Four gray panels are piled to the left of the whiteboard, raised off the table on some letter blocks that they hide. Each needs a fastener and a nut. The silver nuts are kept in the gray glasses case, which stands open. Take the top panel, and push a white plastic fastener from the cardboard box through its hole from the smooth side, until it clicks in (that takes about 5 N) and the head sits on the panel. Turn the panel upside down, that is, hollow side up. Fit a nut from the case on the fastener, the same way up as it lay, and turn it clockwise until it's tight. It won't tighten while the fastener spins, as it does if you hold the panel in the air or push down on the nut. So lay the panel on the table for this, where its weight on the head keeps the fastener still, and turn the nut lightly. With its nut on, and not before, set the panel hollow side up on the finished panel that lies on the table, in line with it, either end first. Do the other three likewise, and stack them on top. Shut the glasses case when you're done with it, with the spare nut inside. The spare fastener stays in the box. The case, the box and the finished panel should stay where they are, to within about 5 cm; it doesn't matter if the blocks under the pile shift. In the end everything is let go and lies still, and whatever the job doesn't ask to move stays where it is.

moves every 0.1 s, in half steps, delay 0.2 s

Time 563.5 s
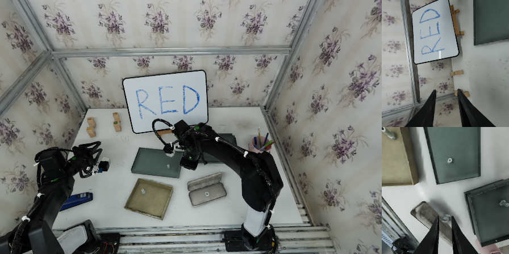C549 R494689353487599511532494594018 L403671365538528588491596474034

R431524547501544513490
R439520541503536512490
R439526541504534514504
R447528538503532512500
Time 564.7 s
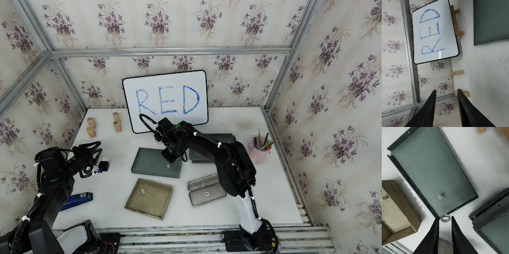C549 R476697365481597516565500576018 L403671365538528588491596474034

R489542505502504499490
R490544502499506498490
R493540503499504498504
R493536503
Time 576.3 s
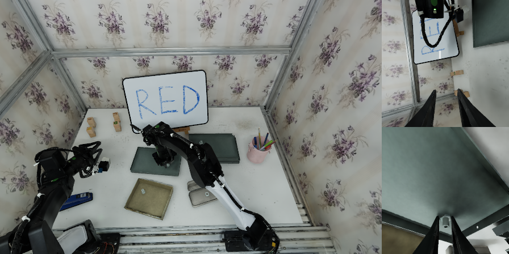C549 R469716367506600498589495544018 L403671365538528588491596474034

R514524487508666488490
R515522489509668485504
R515522489505622487500
R516522491503574488490
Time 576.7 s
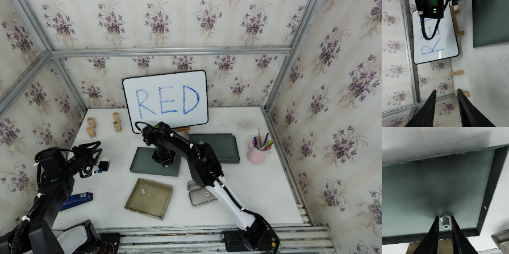C549 R468716367505600497594494466018 L403671365538528588491596474034

R516522491501536487490
R518520490499518487504
R500500500500500500500
R500500500500500500500
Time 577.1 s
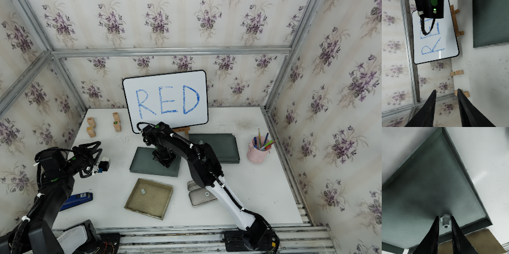C549 R468716367505600496573494432018 L403671365538528588491596474034

R500500500500498500490
hold
R501500502500498500504
hold
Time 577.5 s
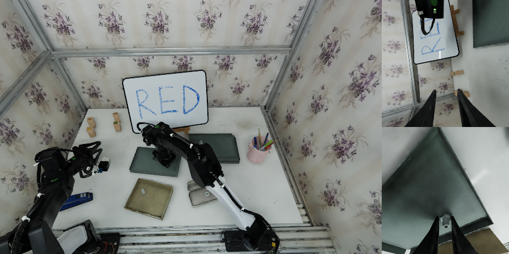C549 R468716367505600496572494431018 L403671365538528588491596474034

hold
R503500501500498500490
R501496502500498500516
R500492500500498500517
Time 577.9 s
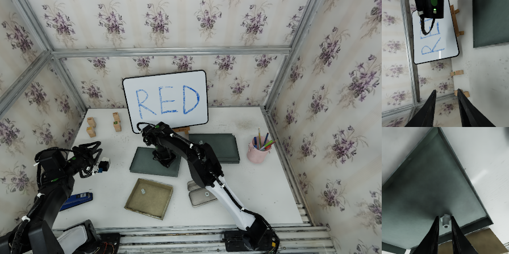C549 R468716367505600496572494431018 L403671365538528588491596474034

R502484499501498497512
R512480497501498493500
R514474496501498491500
R518474492500498489500
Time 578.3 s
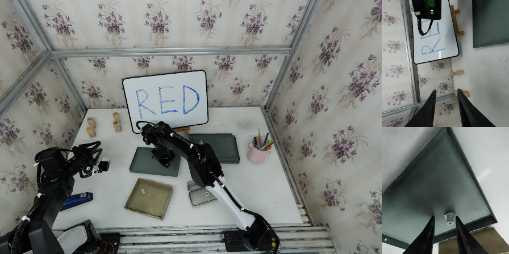C549 R466715368502600498572497431034 L403671365538528588491596474034

R523484488496452486500
R528496484496408485500
R532504482492372482500
R532506482492352482500
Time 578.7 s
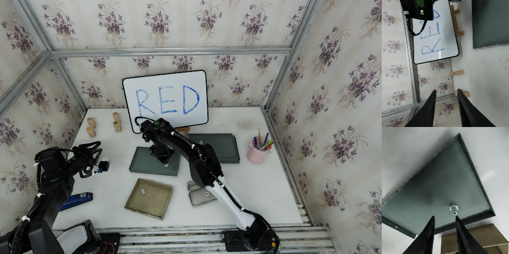C549 R463710370498600501574502433034 L403671365538528588491596474034

R532506482492342482500
R530506483493338483500
R528506484493336483500
R528506484493334483500
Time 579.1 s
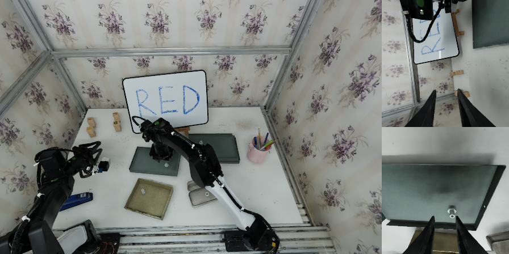C549 R464710369499600501600501500034 L403671365538528588491596474034

R527506482494378485500
R527506482494424485500
R525506483494460485500
R523500483494478487500
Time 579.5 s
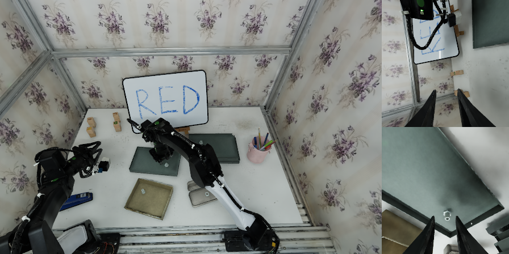C549 R465710369500600501578500563034 L403671365538528588491596474034

R522500484495488489500
R522500484495492489500
R520500485495496489500
R516500487496498491500
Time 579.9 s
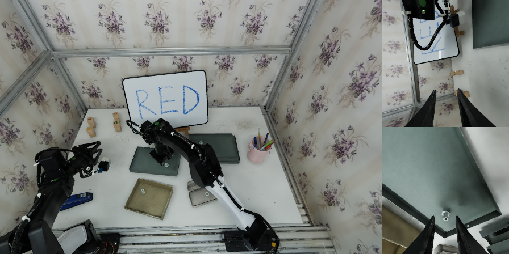C549 R465710369501600501570499571034 L403671365538528588491596474034

R511500491498500494500
R507500495
hold
R499494503
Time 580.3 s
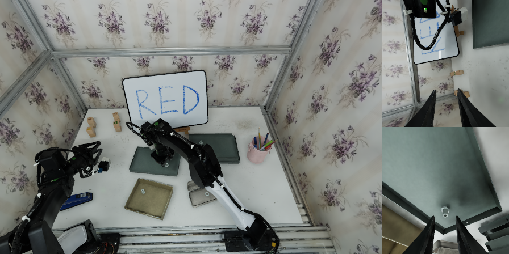C549 R468711367505600499568497573034 L403671365538528588491596474034

R495490504
R495490504
R495490504
R495490504
R495490504
R497490503
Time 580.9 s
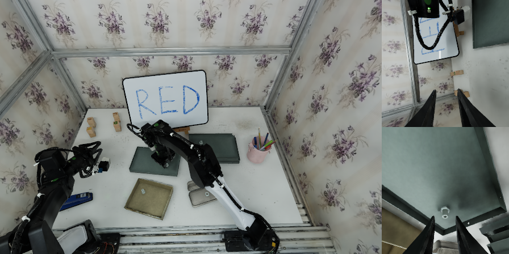C549 R468712366507600498568497573034 L403671365538528588491596474034

R497492503
R499494503
hold
hold
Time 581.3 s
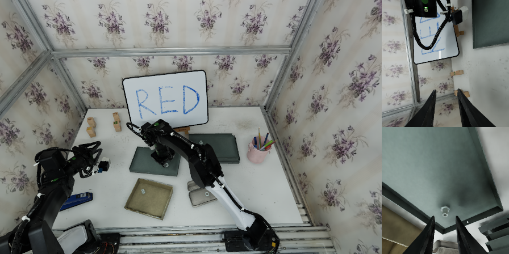C549 R468711367505600499568497573034 L403671365538528588491596474034

hold
R497508503
R493516505502502504500
R492520508
R496524502
R500520500500500500500
R504520494
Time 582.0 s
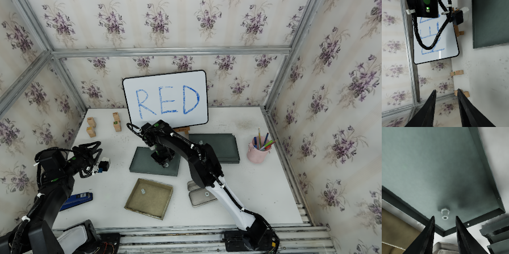C549 R467712367505600500568497573034 L403671365538528588491596474034

R507516495497500499500
R505510496
hold
hold
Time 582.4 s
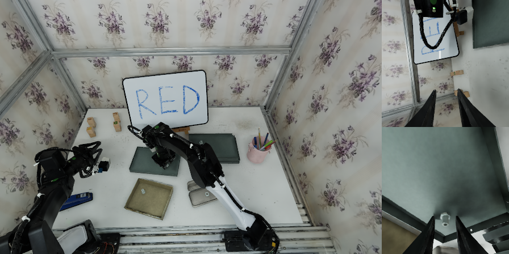C549 R468715366506600499568497573034 L403671365538528588491596474034

hold
hold
R501502497500500500478
R500502500500500500478
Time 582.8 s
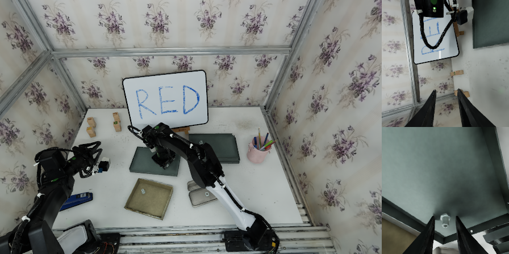C549 R468716366505600499568497573034 L403671365538528588491596474034

R500500500500500500488
R500500500500500500493
R500500500500500500494
R500500500500500500494
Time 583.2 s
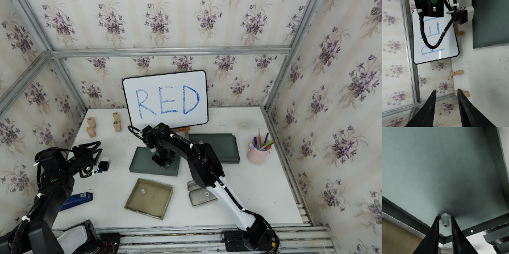C549 R468716366505600499568497573018 L403671365538528588491596474034

R500502500500500500504
R500504500
R500504500502546499500
R500504500504592498500
R500504500506632498500
R500502500506652499500
R500502500506662499500
R500502500508666499500
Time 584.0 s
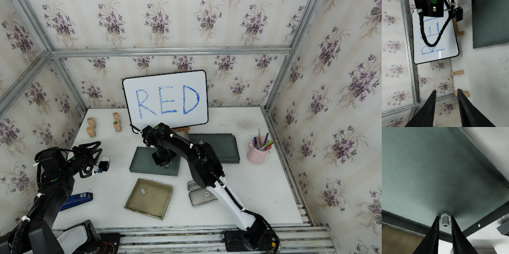C549 R468716366505600499588496548018 L403671365538528588491596474034

R500504500506650499500
R503504501506632498500
R504502500504604498500
R504502498503582497500
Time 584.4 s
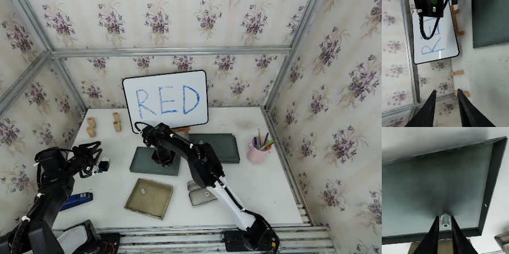C549 R467716367505600499594495467018 L403671365538528588491596474034

R504504498501552497500
R506502498500532496500
R506502499498516496500
R506502498498508496500
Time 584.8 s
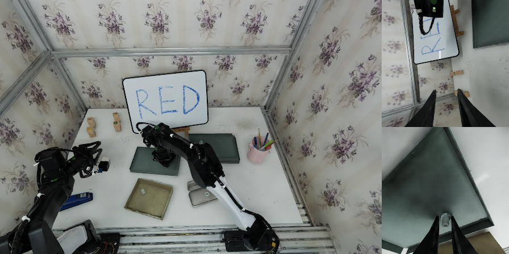C549 R467716367504600499575496434018 L403671365538528588491596474034

R506502498
R506502498
R506502498
R506502498
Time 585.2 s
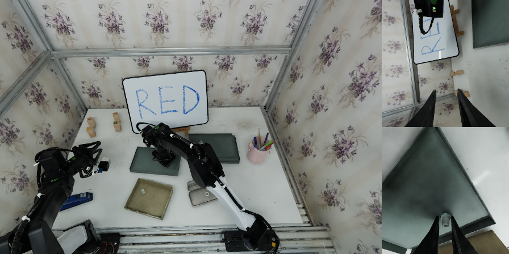C549 R467716367504600499572497430018 L403671365538528588491596474034

R506504498
R506506498
R504508498
R504508498
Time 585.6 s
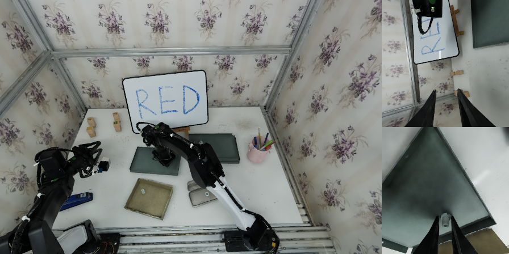C549 R467715367504600499571496430018 L403671365538528588491596474034

R502510499
R502510499
R503510501
R503506501
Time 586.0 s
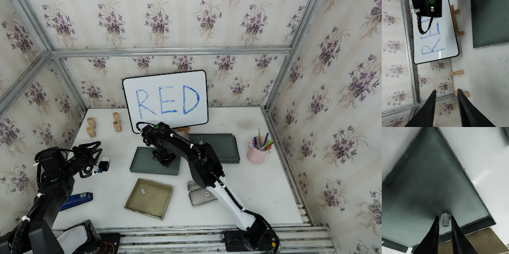C549 R467715367505600499571496430018 L403671365538528588491596474034

hold
hold
R502498499500500500517
R503496501502500499517
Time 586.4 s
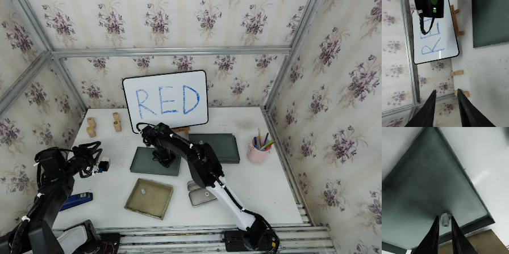C549 R467716367505600498571495430018 L403671365538528588491596474034

R500486500500500500511
R496478502
R496470502
R498474501
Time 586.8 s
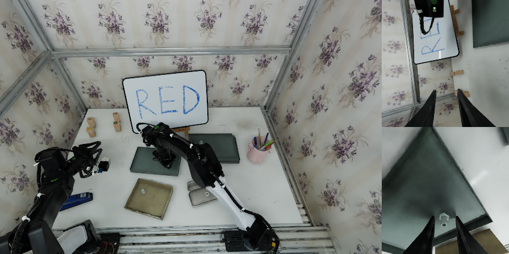C549 R468715367506600498571494430034 L403671365538528588491596474034

R503490497496456500500
R503502497493412499500
R500510496491376499500
R499510498491358499500
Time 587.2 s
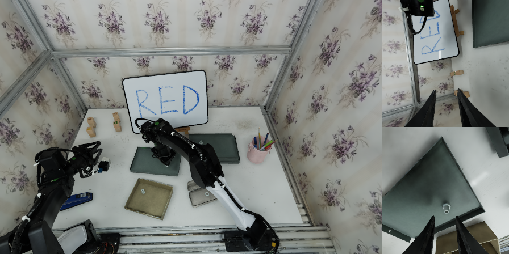C549 R467709367505600500577496437034 L403671365538528588491596474034

R496510500492348501500
R494508502493342503500
R494508502493340503500
R494508502493340503500
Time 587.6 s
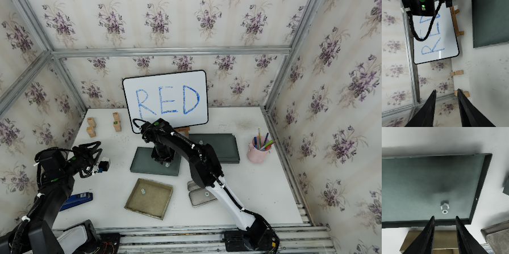C549 R468709366506600498600494496034 L403671365538528588491596474034

R494508502491338504500
R494508501491338504500
R494508501493382503500
R491508499495426504500
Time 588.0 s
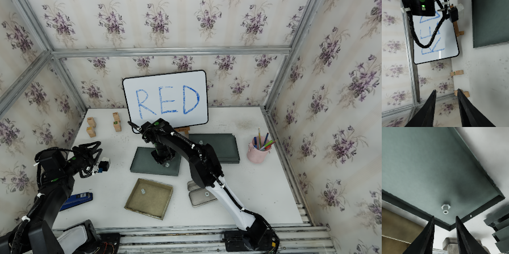C549 R468709366506600499575496566034 L403671365538528588491596474034

R492508501497462503500
R491508499498480505500
R491508499498488505500
R489508500498494505500
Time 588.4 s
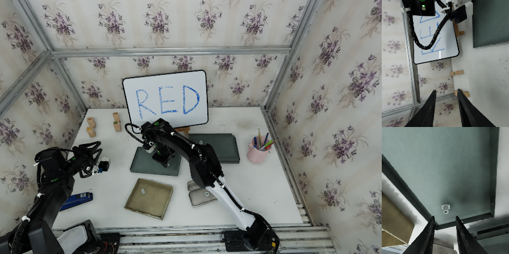C549 R469709366507600499545498589034 L403671365538528588491596474034

R489508500
R491508499
R493506499
R495506498
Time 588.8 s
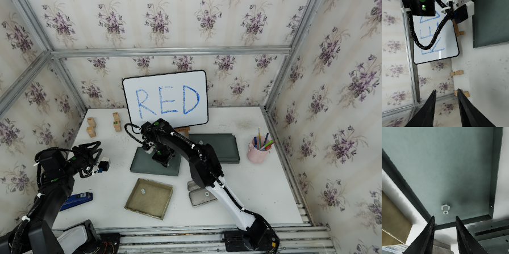C549 R469709367506600500541498591034 L403671365538528588491596474034

R497504497
hold
hold
hold
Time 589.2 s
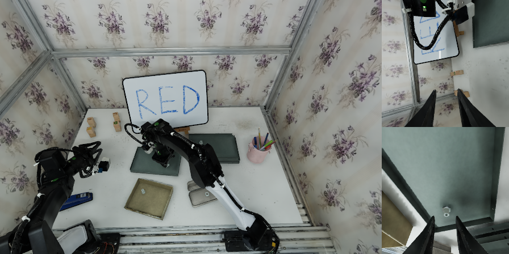C549 R468710367505600499541499591034 L403671365538528588491596474034

hold
R501510502
R498516505503500501500
R497520508
R497514508
R495504509
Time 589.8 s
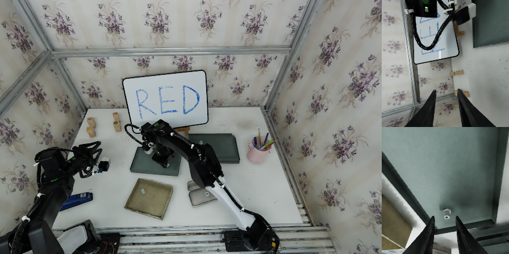C549 R468712366505600499541499591034 L403671365538528588491596474034

R500506504
R504510500500500500500
R503500501
R501496502
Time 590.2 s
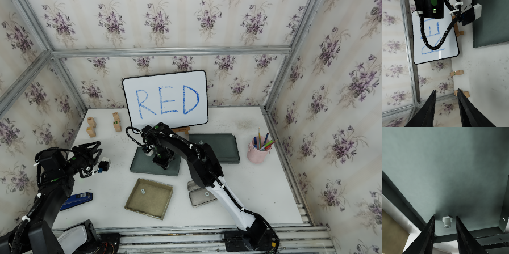C549 R468716366505600498541499591034 L403671365538528588491596474034

R503496501
R503496501
R503496501
R504496500
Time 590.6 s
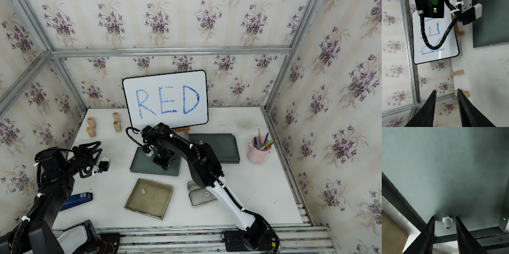C549 R468716366505600499541499591034 L403671365538528588491596474034

R504496500
R504496500
R503496501
R503496501
R503496501500500500477
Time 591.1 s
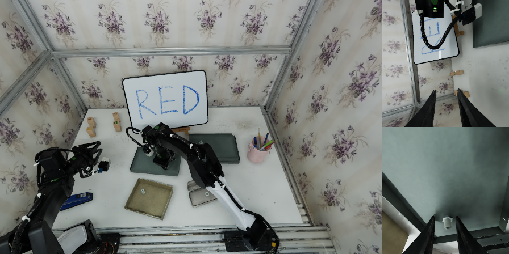C549 R468716366505600499541499591034 L403671365538528588491596474034

R503494501500500500477
R502496499500500500488
R499496498500500500493
R499496498500500500493
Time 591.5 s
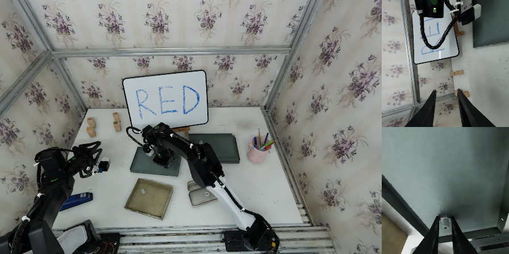C549 R468716367505600499542499591019 L403671365538528588491596474034

R501496497500500500493
R499492498502544499490
R499490498504588498490
R499490498504624498490
R499488498506644499490
R500492500508654499490
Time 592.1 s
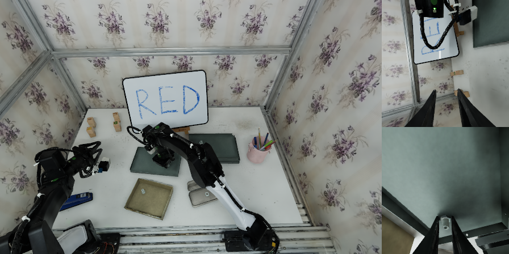C549 R468716367505600499560498580019 L403671365538528588491596474034

R498496501508660499490
R499498503508662499490
R499498503508662499490
R497496503508646499490
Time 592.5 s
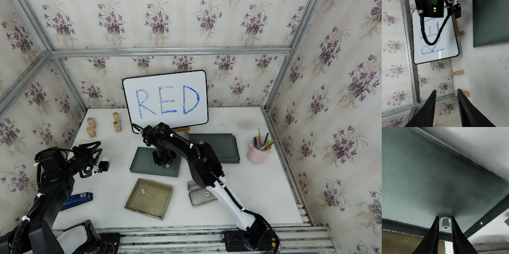C549 R468716366506600498598495521019 L403671365538528588491596474034

R497496503508632499490
R498496505508604499490
R496494506508584499490
R497494508506556499490
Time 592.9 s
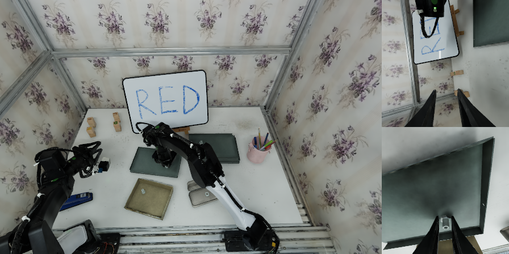C549 R468716366505600496589494455019 L403671365538528588491596474034

R497494508506534499490
R498494510506520499490
R498494510506512499490
R500500500500500500490
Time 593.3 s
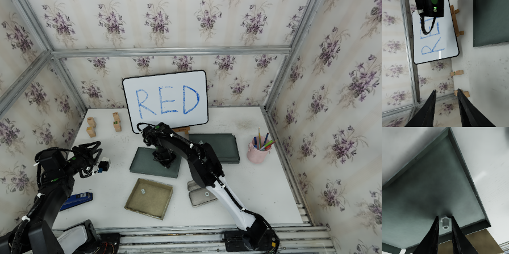C549 R468716366505600496575493434019 L403671365538528588491596474034

R500500500500500500490
hold
hold
hold
